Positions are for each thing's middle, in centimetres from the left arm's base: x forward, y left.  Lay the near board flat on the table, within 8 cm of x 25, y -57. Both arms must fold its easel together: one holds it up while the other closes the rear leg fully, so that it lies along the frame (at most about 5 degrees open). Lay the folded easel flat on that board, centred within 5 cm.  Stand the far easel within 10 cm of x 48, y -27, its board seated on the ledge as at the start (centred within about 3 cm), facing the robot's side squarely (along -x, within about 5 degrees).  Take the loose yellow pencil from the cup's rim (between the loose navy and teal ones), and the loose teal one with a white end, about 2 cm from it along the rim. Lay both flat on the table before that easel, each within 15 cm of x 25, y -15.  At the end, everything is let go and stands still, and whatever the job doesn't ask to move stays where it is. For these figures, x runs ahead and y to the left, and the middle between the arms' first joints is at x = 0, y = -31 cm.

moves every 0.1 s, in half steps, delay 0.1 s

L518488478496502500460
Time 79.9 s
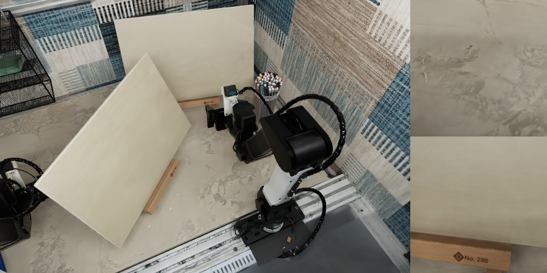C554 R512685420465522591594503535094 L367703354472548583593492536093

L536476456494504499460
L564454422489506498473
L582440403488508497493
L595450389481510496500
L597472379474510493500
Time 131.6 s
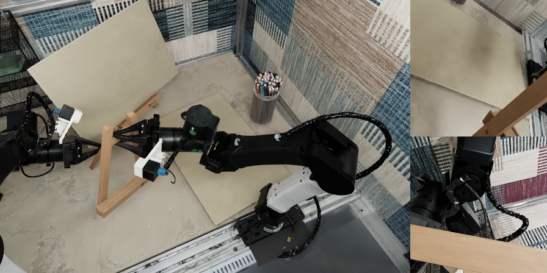C554 R449635345402482490515404522018 L434666358589532533545446429000

L551526463512496507500
L545516471512496507500
L539508479510494506500
L533502485511494505500
L533502485510494503500
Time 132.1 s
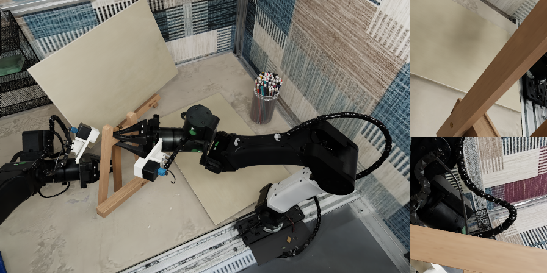C554 R449635345402482490515404522018 L443671349589532532545448428000

L529500487509494505500
L524498491507494504500
L516496496506496501500
L513496494
R501496503 L497496505
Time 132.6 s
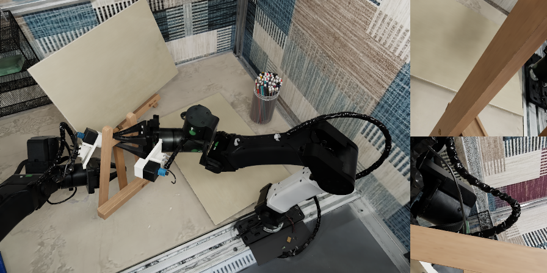C554 R449636345402483489514404523018 L448672347587534536549450428000

R501496503 L482496515504502500500
R501496503 L457492516506502501500
R501496503 L443488517506504501500
L442486511507504500500
R502498497 L456488504507506500500
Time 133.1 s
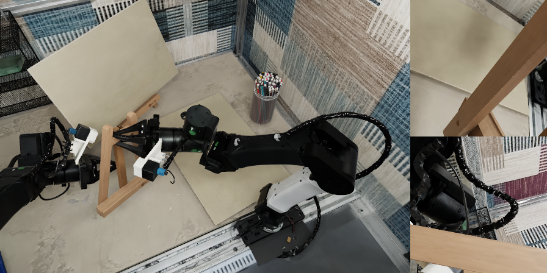C554 R449636346402483491515404522018 L443671350587534537550450429000

R500498496 L474494496504508500500
R500498496 L479494492503506499500
R502498497 L480492495504506500500
R502498497 L479492496
R502498497 L480492498
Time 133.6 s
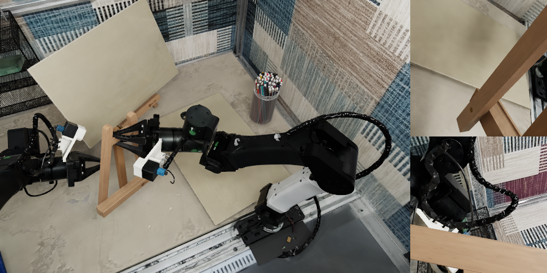C554 R449636346402483491515404522018 L435669350587534536549450428000

R502498497 L481494496
L481494496
L482494499
L488494497
L494496499
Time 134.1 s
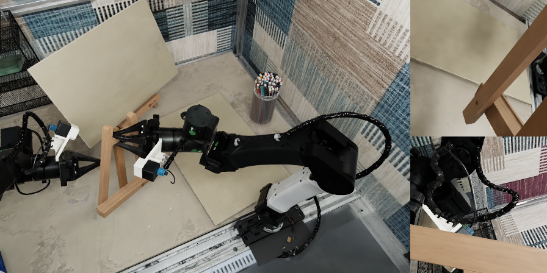C554 R449636346402483490515404522018 L432669350587534535548451428000

L498496499
L499496502
L498496503
L498496503
L498496503
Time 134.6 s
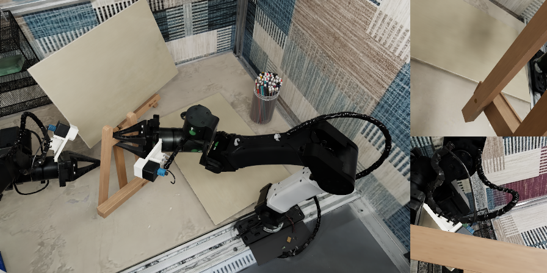C554 R449636345402483490515404522018 L431668350587534535548451427000

hold
hold
hold
hold
hold
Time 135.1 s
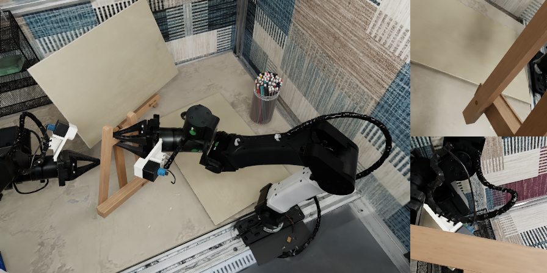C554 R449635345402483490515404522018 L431668350588533535547452426000

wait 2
R514510516491506495490
R528518531480512490490
R551536554464520483490
R565554577447528475490
R572570586436534471490
R571582587431534467490
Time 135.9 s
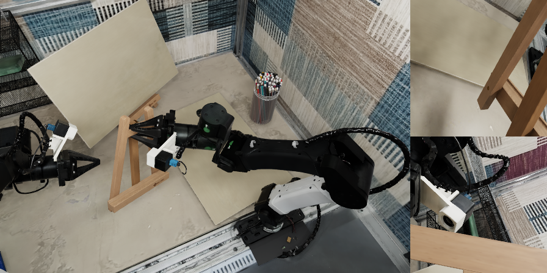C554 R459637353401485503515407534018 L431668350588533535547452426000

R569594584426534467490
R571602583424536468490
R573610577422536471490
R573610572421538473490
R575612569421538476490
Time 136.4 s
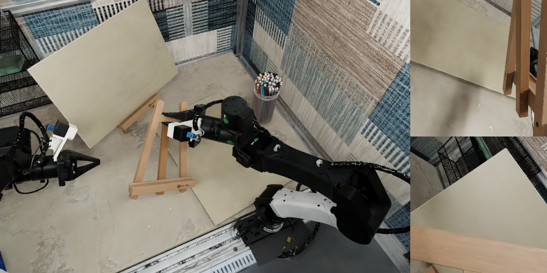C554 R475647371405503531518424562018 L431668350588533535547452426000

R576614567422540478490
R580614565423542481490 L502510520502498515540
R581612559425542485490 L506520541506496532540
R584616558427542486490 L511540579514488562532
R586616559427542486490 L517556606519482584508
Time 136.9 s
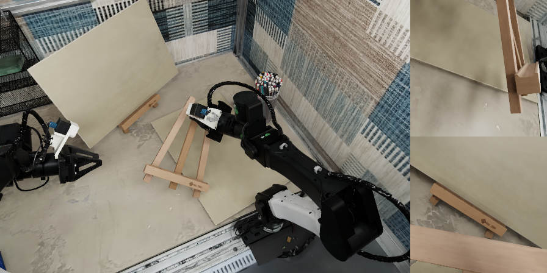C554 R490661386419526552533447578018 L431668352586536535549454426039

R587614557428542487490 L514566628525472597500
R586606555432542489490 L503570642531464603500
R590598557435544491490 L490570648534458605500
R593598559438546490490 L483564651539454605500
R585604552447542491490 L479556651543450606500
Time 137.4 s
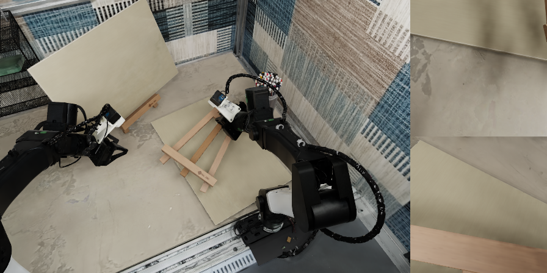C554 R510682401442555560557475579018 L439680370557569545566495425046

R573612542454536491490 L478544648548450606500
R542598519470520496490 L477534645553450605500
R516578508482510499490 L477524643556450604500
R500550500492502502490 L477516638557450603500
R494544494492500505490 L481508631559450604500
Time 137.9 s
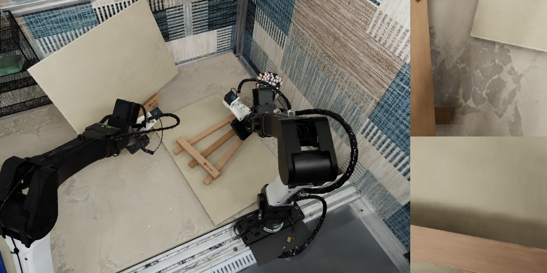C554 R524701410460572557572487568018 L444696395500576565563551441046

R495534490491498504490 L481494608553456590500
R492528486488498504490 L483482581548458578500
R492524486489496503522 L477464545537468551500
R493524484489496503522 L478450521531476530500
R494526482487496502517 L481450505523482516500
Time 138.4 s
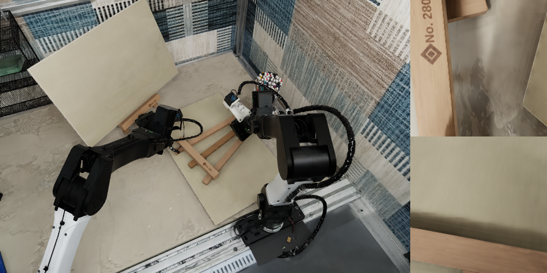C554 R524703412460570559574486566030 L445705415455547576532588465046

R496532476485496502500 L489456503520486510500
R496532476484496500500 L492464502516488508500
R497526477486496501500 L495468501516490505500
R497518482489498498500 L497472501512490503500
R500510488494498499500 L499480497508494502500
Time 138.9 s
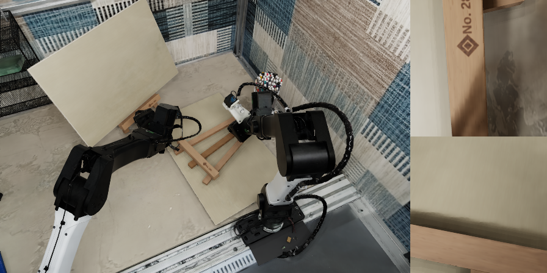C554 R523705411459572556573489567039 L443701416450540577529591471046

R500506493 L501488498504496500500
R502504497 L501494498
hold
hold
hold
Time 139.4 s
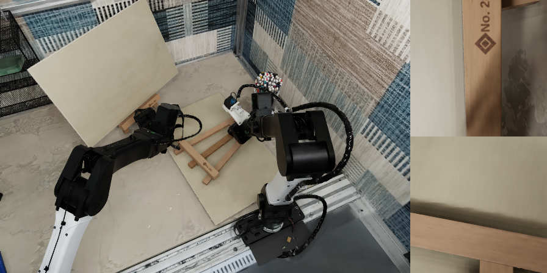C554 R523706409459574554573491568039 L443699416447537576528593475046

hold
R507486492 L492506509
R515474483 L485512517
R526438473497506501500 L475522529
R535404470496512500500 L469534540
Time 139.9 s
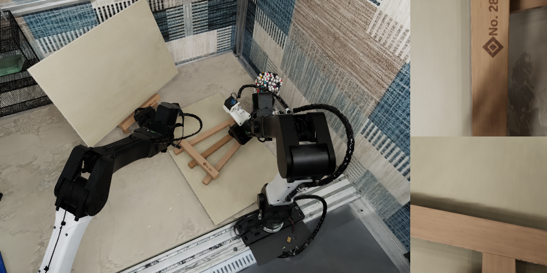C554 R525705408459574553573492568039 L443698416447536577529593477046

R537364481480530498472 L466546540
R540336496468546495472 L470554533491502504500
R550328502456564492485 L484548518491504504500
R559340491448576489500 L489546510491504504500
R579386506438584490500 L488544504491504504463
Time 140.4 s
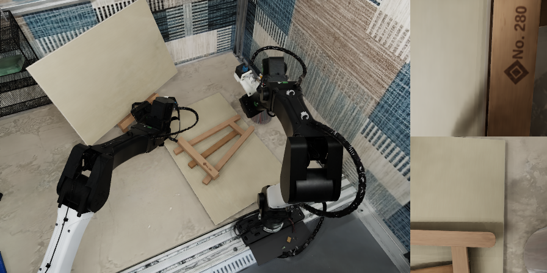C554 R531677411469576557583493555012 L439698422447534577531593480046

R597422526434590490500 L486544503491504504463
R598466539441582493500 L486542503491504504481
R591488534453572493500 L487544502491504504500
R562500502466548494500 L488542500491502504500
R535496484480528495500 L487540499489500503500
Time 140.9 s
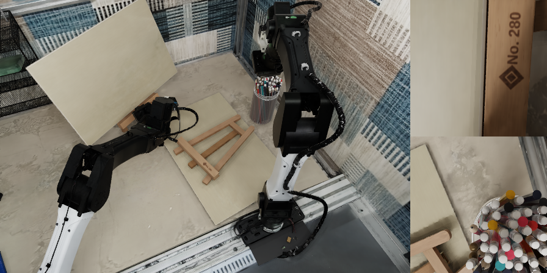C554 R545658426495592538599500512012 L440699423448534578530593479009

R519492476490516497500 L486532496491500504500
R513488482498512496500 L487522494492500502500
R511484493500510496500 L490510494
R512484496503508495500 L496502495
R511482497504506498500 L500498496
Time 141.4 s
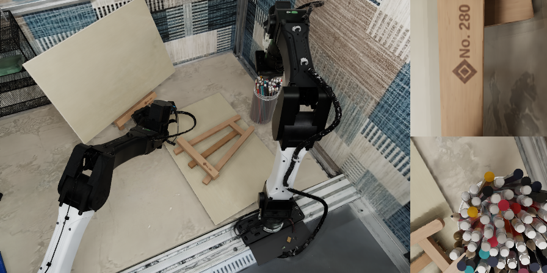C554 R547659423498595531600500504012 L438704423448537577529592476009

R507486500 L502496497
R504488500 L504494498
R500490500 L503494499
R498494499 L503492499
R498494499 L504492500
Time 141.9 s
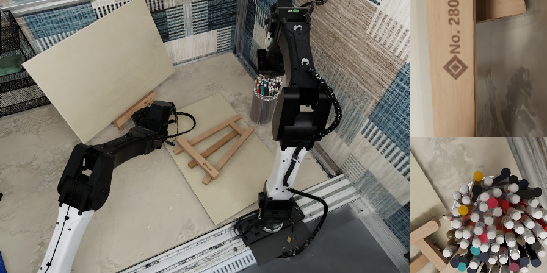C554 R548658423500595531600499502012 L437705423448538577529592474009

R498494499 L503492499
L503492499
L503492499
L503490502
L503488502
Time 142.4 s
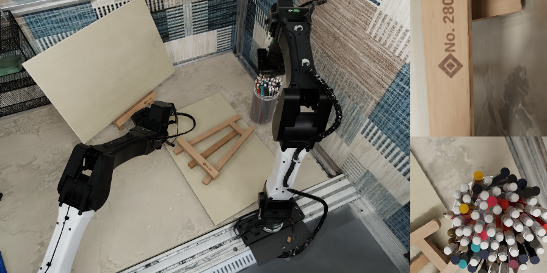C554 R548657423500595532600499502012 L437705422448538576528592474009

L503490502
L503490502
L503490502
L503490502
L503490502
L503490502
L503490502
L503490502
L505488499
L508488498
L504478498503500502540
L500468500505502503540
L499462502507502504526
L497460501507502504506
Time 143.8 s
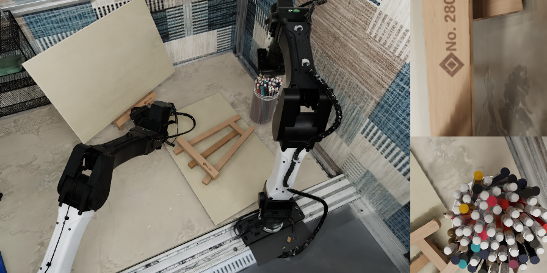C554 R548657423500595532600499502012 L437705422448538576529592474048

L498464503508502502500
L498472503506500501500
L497480505
L494486506
L489488510
